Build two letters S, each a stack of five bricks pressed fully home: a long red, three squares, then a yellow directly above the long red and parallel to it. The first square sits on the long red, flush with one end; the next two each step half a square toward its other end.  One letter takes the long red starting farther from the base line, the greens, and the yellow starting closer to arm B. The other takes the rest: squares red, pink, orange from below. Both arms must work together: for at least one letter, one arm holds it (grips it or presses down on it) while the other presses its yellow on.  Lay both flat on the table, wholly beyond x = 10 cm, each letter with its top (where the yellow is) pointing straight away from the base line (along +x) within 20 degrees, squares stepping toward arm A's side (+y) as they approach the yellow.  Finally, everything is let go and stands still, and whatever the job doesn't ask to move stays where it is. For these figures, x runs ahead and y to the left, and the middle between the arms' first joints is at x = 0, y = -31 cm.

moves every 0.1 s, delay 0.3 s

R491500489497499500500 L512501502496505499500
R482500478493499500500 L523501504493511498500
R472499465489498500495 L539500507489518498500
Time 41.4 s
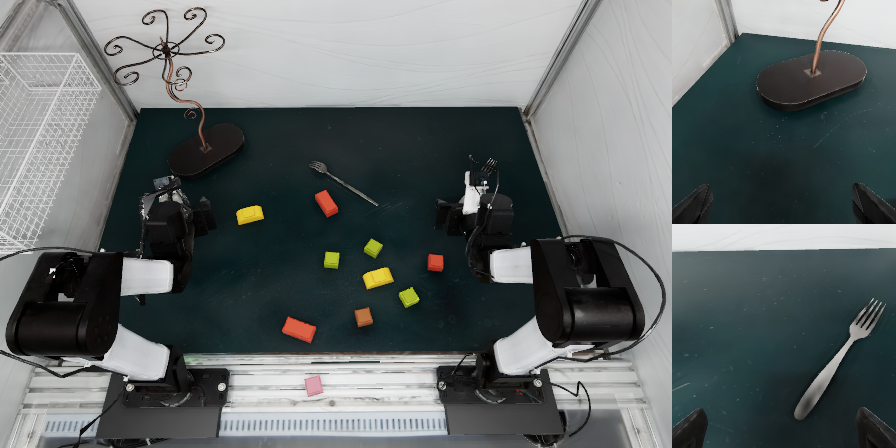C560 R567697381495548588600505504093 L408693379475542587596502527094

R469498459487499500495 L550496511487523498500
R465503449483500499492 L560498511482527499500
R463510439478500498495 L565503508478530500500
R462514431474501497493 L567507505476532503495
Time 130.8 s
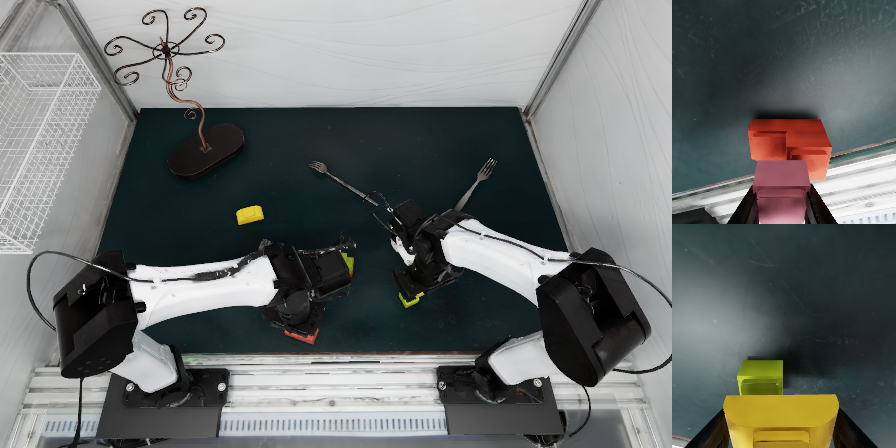C560 R539704329500600500591500541063 L477697310497600498594502466031

R503506496 L503497501
R503506496 L503501501
R503505496 L504502501
R502504497 L504501502
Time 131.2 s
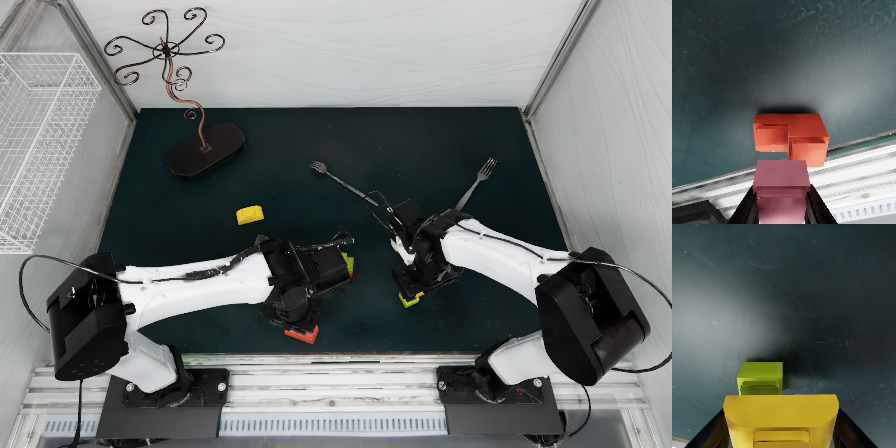C560 R539704329500600500591500541063 L477696310497600498594502466031

R501502498 L505498502
L504497502
L504496502
L504496502
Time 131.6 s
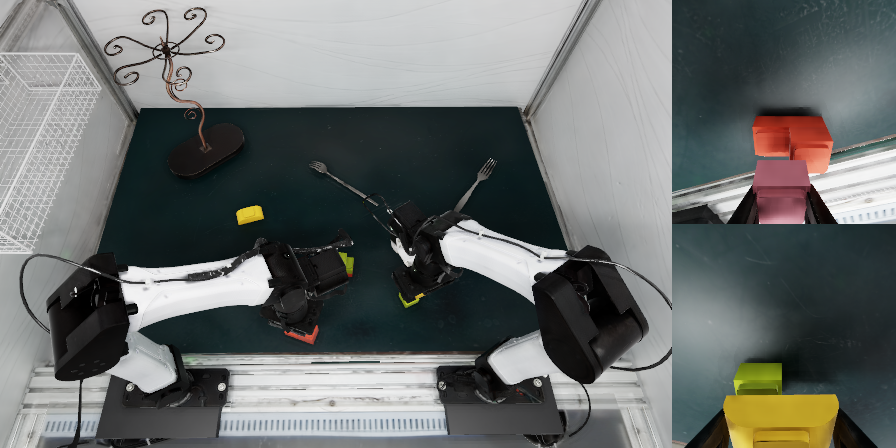C560 R540706329501600499591499541063 L476698310498600498594502466031

L503496502
L503496501
L503496501
L503496501
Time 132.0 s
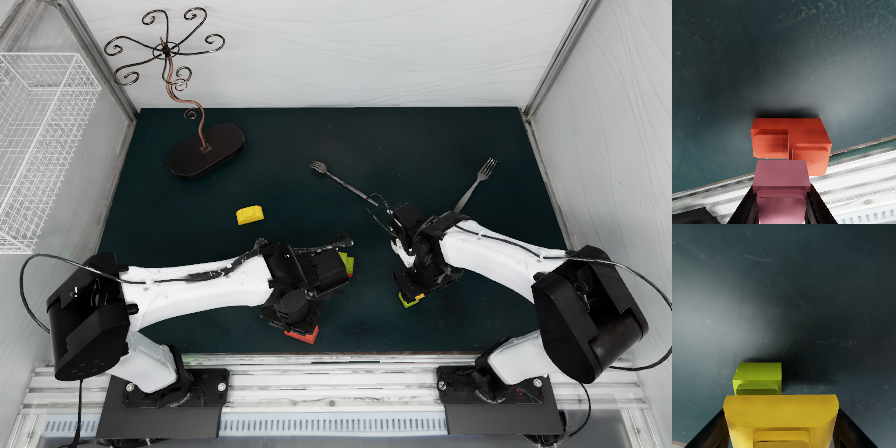C560 R540706329501600499591499541063 L477698309498600498594501466031

L502496502
L502496502
L502496502
L502496502
L502496502
L501497502
L500498501
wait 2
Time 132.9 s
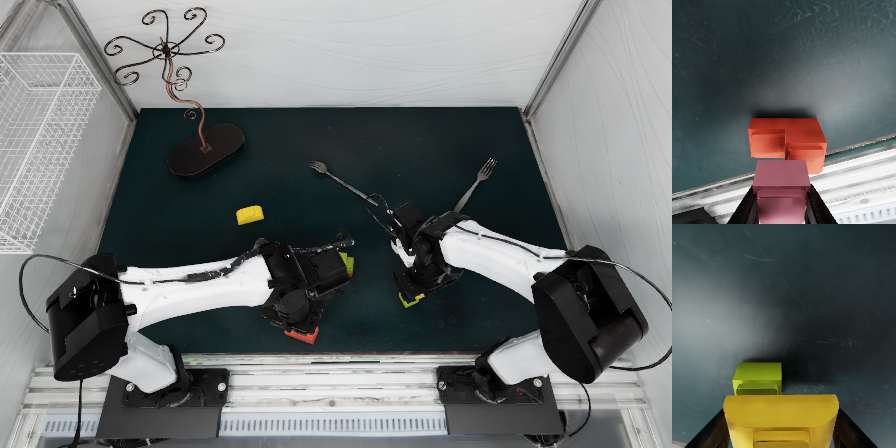C560 R540706329501600499591499541063 L477697310499600499594500466031

hold
R500501500 L500502500
R500502500 L501505499
R500503500 L501506499
R500503500 L501507499
R500503500 L501507499
R500504500 L500507499
R500504500 L499507498
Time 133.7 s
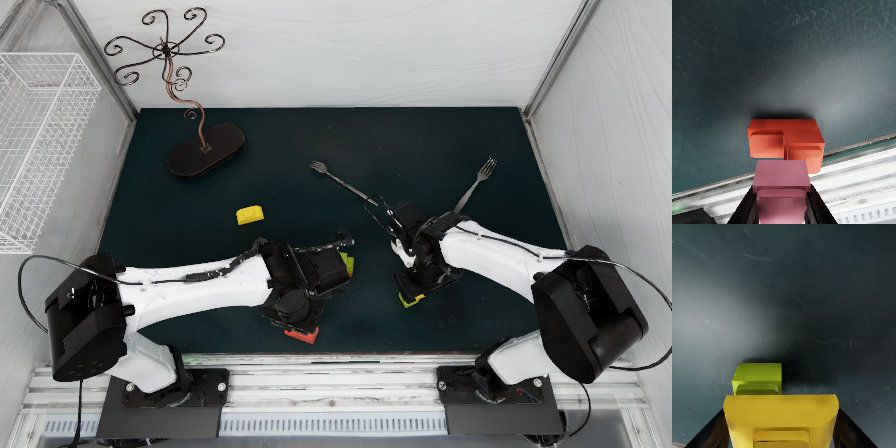C560 R540706329501600499591499541063 L478697310500600499594500467031

R500504500 L499507498
R500503501 L498507498
R500503501 L497507498
R500504501 L497506499
